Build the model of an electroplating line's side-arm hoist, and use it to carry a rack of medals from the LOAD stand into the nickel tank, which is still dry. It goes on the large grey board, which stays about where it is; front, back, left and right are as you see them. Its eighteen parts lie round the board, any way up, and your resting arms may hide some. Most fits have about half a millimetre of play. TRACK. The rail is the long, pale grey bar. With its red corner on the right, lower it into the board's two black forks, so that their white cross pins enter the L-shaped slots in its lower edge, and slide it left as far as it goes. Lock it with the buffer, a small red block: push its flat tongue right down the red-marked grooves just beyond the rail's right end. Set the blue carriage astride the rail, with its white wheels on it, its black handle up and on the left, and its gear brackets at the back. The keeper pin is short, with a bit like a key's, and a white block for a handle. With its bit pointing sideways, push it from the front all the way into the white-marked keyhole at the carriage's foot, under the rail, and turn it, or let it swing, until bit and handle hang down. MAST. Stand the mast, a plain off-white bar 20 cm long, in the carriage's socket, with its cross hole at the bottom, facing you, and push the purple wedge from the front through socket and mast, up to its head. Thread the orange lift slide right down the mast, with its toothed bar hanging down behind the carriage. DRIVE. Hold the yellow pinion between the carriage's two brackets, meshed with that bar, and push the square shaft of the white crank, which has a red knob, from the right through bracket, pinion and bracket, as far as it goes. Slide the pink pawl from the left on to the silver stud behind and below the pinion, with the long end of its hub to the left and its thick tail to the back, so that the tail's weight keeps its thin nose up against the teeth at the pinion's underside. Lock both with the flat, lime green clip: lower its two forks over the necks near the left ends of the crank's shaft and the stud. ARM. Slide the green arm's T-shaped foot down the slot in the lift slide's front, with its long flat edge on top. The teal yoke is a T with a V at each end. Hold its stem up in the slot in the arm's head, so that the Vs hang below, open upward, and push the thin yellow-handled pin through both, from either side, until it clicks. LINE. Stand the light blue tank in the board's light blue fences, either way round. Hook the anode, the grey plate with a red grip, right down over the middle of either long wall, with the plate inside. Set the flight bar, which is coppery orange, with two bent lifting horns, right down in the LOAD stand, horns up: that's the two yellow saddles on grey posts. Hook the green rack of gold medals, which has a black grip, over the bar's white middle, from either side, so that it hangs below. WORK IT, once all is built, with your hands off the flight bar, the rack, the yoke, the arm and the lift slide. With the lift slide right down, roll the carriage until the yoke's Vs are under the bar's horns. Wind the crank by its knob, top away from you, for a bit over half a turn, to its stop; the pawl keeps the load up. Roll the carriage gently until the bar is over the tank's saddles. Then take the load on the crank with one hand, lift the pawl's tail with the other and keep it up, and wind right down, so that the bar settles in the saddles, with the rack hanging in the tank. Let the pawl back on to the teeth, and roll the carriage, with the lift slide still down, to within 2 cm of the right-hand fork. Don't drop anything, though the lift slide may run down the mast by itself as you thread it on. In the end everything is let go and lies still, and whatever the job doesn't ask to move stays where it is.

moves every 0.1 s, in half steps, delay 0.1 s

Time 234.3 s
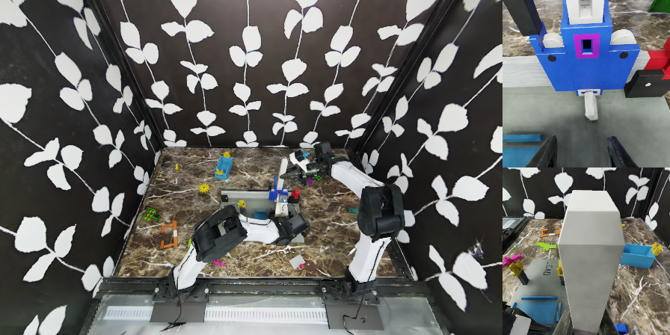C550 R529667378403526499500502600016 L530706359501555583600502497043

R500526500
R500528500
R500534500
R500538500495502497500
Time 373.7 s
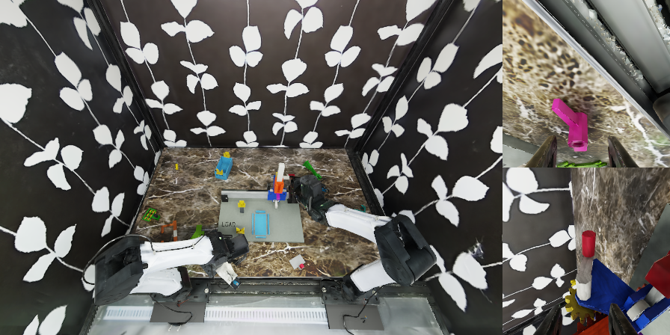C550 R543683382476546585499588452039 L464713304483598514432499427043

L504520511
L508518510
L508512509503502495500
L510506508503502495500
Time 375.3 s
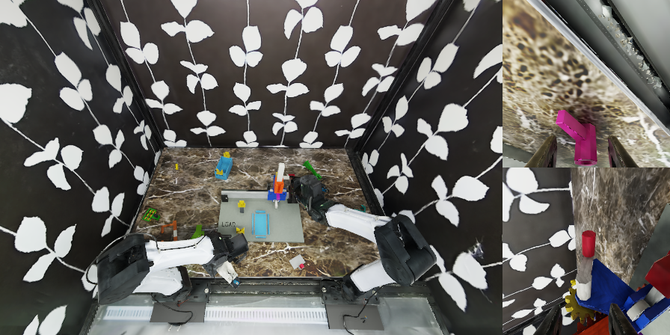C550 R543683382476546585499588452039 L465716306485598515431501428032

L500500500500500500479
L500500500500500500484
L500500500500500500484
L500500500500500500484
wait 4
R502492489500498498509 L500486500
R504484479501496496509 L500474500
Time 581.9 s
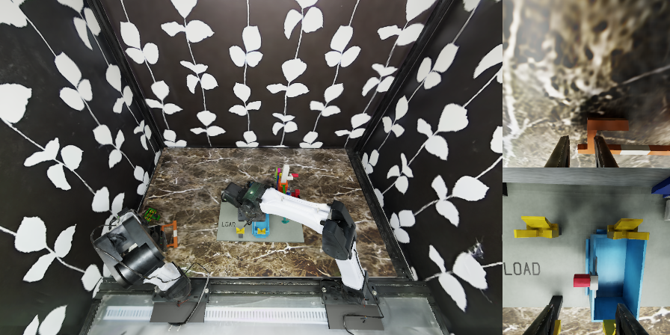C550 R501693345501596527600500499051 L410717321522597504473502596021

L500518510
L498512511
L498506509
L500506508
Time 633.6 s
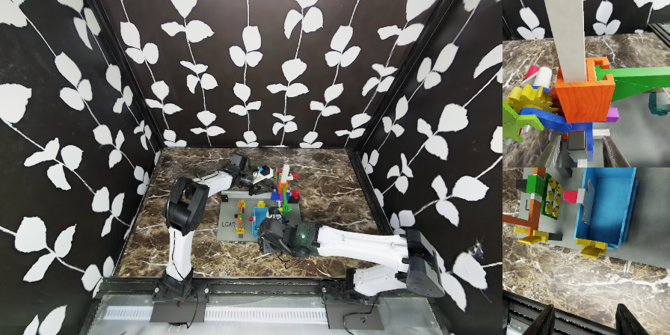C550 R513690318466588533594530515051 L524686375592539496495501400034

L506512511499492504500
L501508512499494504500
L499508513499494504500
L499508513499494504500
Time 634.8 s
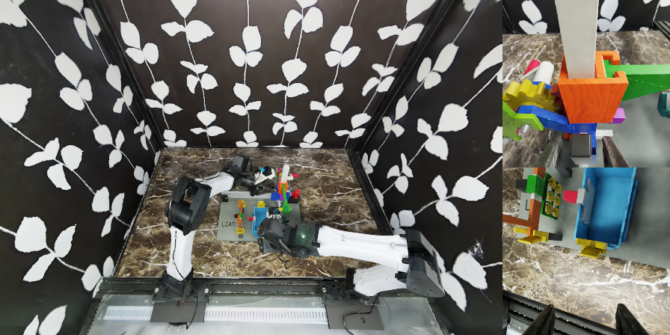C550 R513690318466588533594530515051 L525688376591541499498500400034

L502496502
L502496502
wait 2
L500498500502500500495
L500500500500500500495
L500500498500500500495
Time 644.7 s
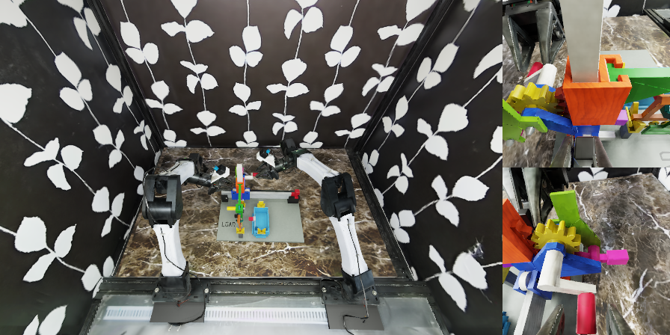C550 R505690397412547494500513599034 L479688377591541500499502400014

R493524497499502494500
R496524499499502494500
R496522499499502494500
R496520499497502495500
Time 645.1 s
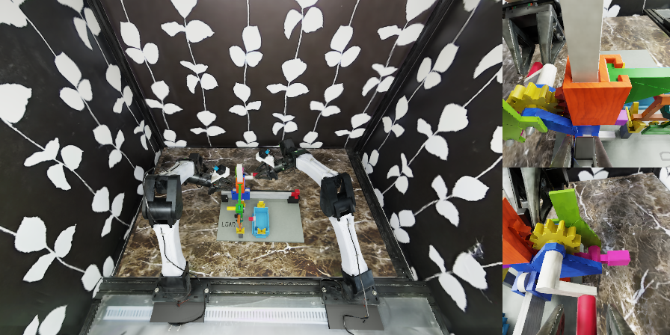C550 R505691397412547494500513599034 L479688377591541500499502400014

R498514498
R500506500
hold
hold
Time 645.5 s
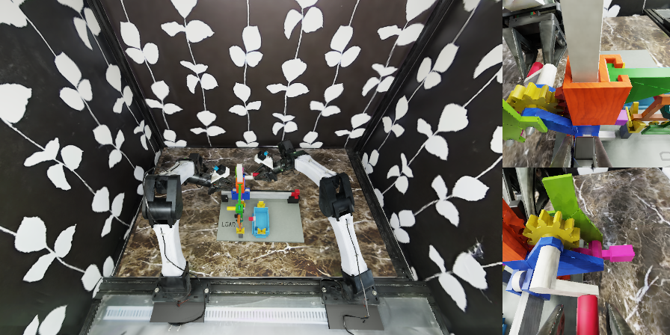C550 R504693397413549494501514599034 L479688377591541500499502400014

hold
R500498500502500500495
R500498500500500502495
R500498500500500502494
R500496500500500502494
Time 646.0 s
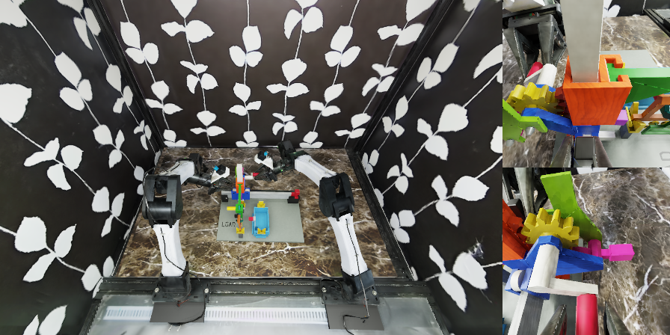C550 R504694397413550494501514599029 L479688377591541500499502400014

R500494500502500502494
R500494500502500500494
R500494500500500500494
R500492500500500500494
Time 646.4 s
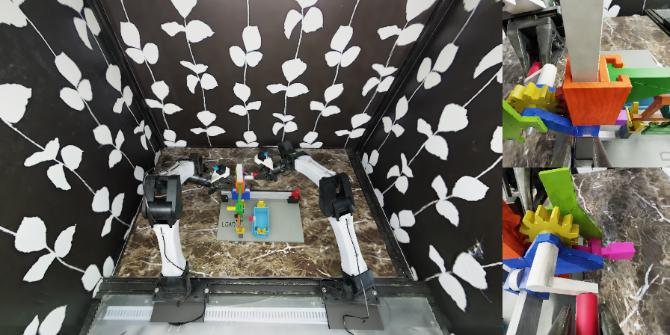C550 R504694397413549494501514599021 L479688377591541500499502400014

R500490500502500502494
R500490500502500502494
R500492500500500500494
R500492500500500500495
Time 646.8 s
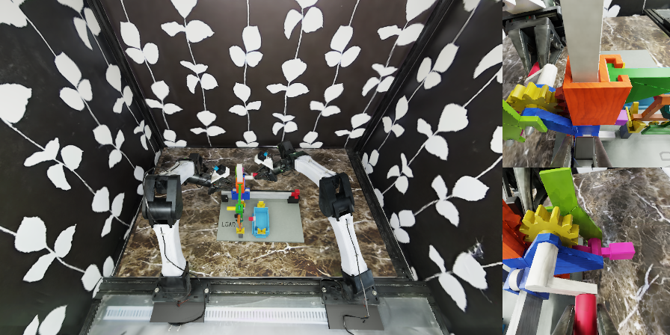C550 R504694397413550494501514599016 L479688377591541500499502400014

R500492500500500500495
R500492500500500500507
R500492500
R500492500
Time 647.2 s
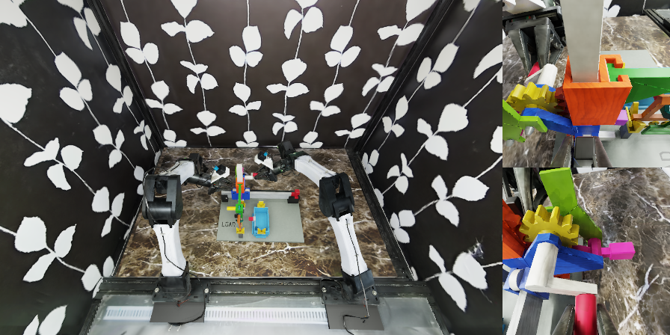C550 R504695397413550494502514599016 L479688377591541500499502400014

R500492500
R500492500
R500494500
R500494500
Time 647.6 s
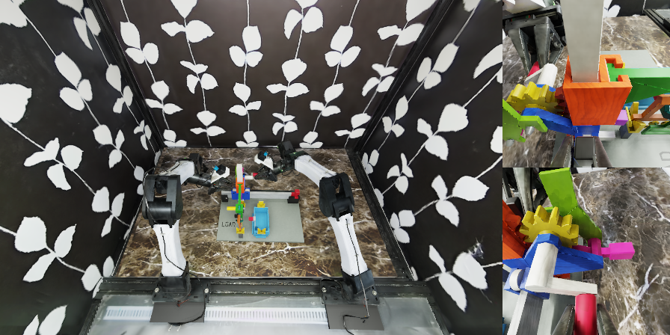C550 R504694397414550494502514599016 L479688377591541500499502400014

R500494500
R500494500
R500496500
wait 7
R498504492
R499512484
R499518476
R500520469
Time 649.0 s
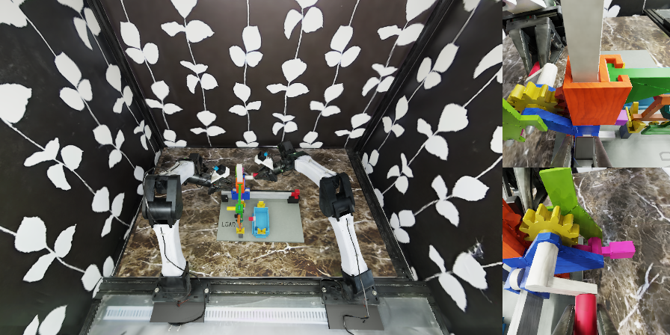C550 R504695396413550495502514599016 L479688377591541500499502400014

R498514464
R499514455
R497510449
R498504443492496502500
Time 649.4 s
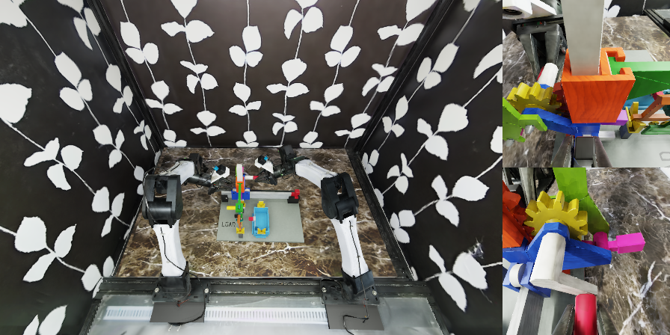C550 R504697394413550498503510599016 L479688377591541500499502400014

R498494441492496502500
R499486439490498502500
R499474449493498504500
R499468459
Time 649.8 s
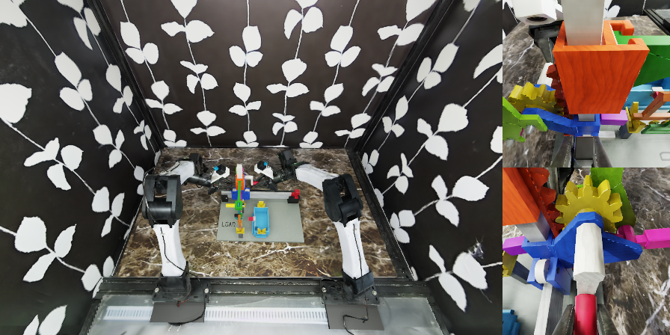C550 R504698386414551496502513599016 L479688377591541500499502400014

R499464467
R500458471
R499454478
R500450482
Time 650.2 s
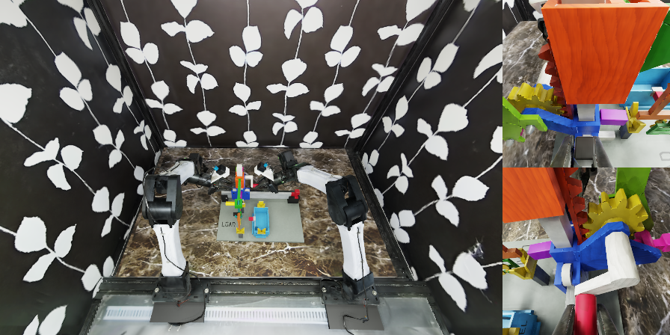C550 R504695381414551494502515599016 L479688377591541500499502400014

R499446488
R498444492
R500440500505500505500
R499436506505500505500
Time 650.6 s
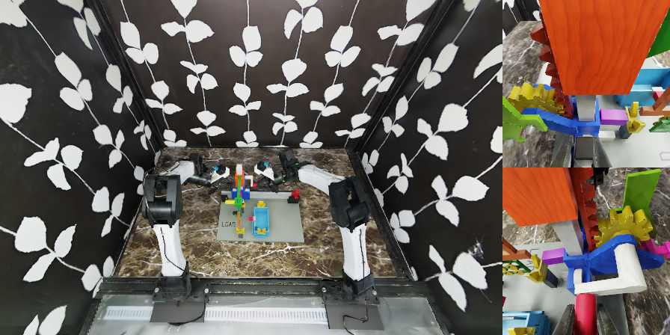C550 R504691379414551493502516599016 L479688377591541500499502400014

R499436513505500505500
R498432519507500505500
R498434527510500506500
R497440535510500508500
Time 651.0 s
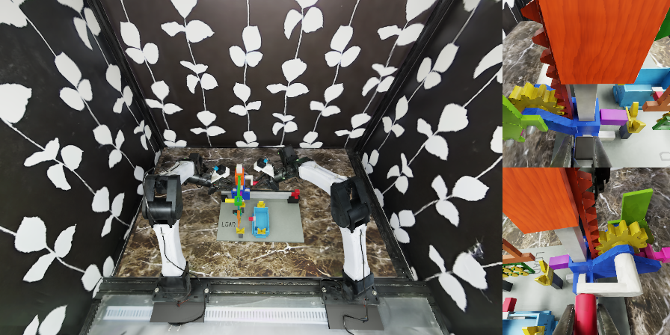C550 R504686380415552492502518598016 L479688377591541500499502400014

R499456535510500506500
R500476527503498505500
R501482522504498507500
R500480527506498509500
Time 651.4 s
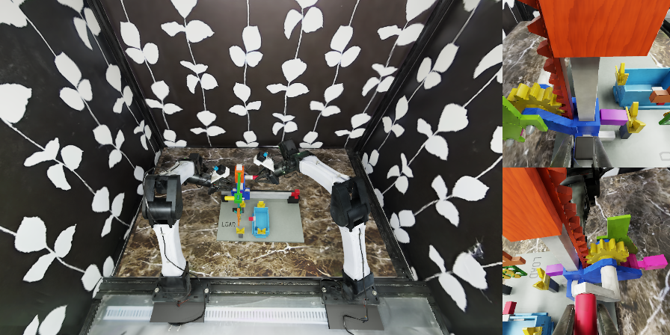C550 R504681383415553493503517598016 L479688377591541500499502400014

R499480533508498510500
R500480531510498510500
R500482529510498510500
R499486523508498510500
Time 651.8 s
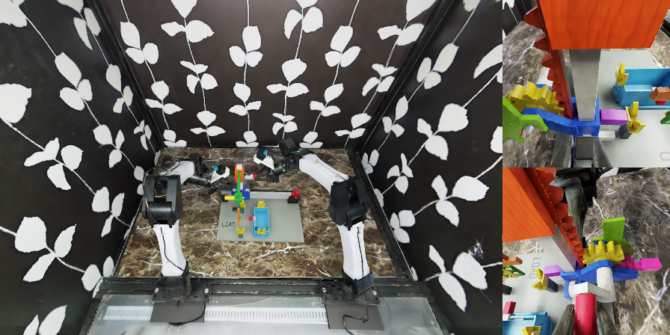C550 R504680384416553493503517598016 L479688377591541500499501400014

R499486523508498510500
R501486522508498510500
R499486523508498510500
R498486521508498510500
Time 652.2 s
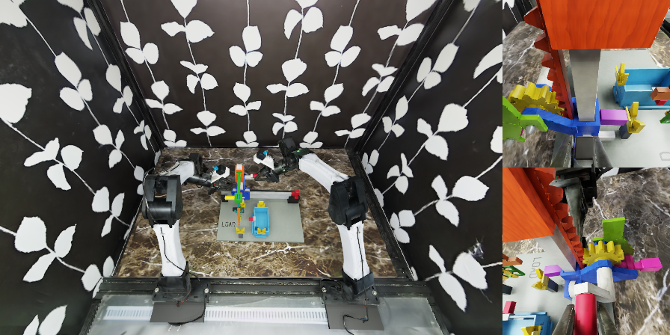C550 R504680384415553493502518598016 L479688377591541500499501400014

R498486519508498509500
R499486516510500506500
R499486515510500506500
R499488515511502504500
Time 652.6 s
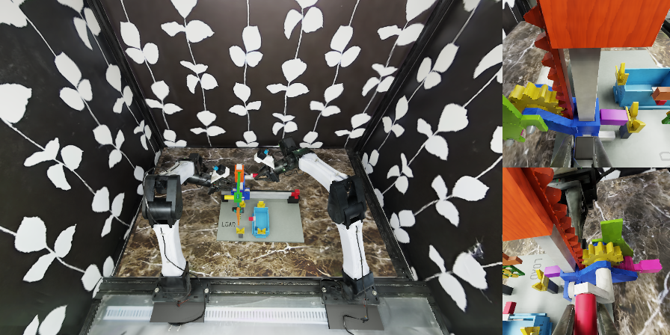C550 R504680385414551491501519598016 L479688377591541500499501400014

R499488515511502504500
R499488515509502504500
R499488515509502504500
R499488513509502504500
R499488513509502504500
R499490513509502502500
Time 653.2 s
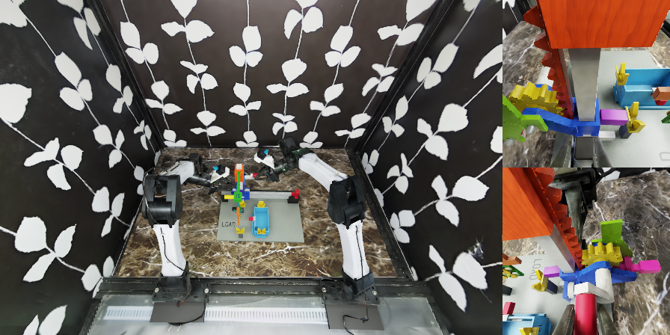C550 R504680385414551491501518598016 L479688377591540500499501400014

R501488512509502502500
R501488512509502502500
R500488510507502503500
R500488510507502503500
R500490510507502503500
R500490510507502503500
R500490510507502503500
R500490510507502503500
R501492506507502503500
R500494502507502503500
R501496496
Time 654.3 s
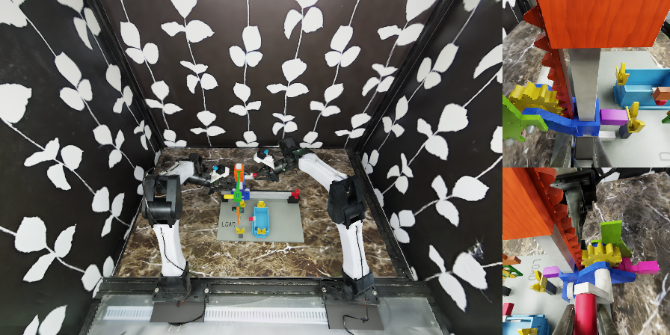C550 R503680385414550492500517599016 L479688377592540500500500400014

R502498489502502500500
R503500485
R502502479499504494500
R502502479498504492518
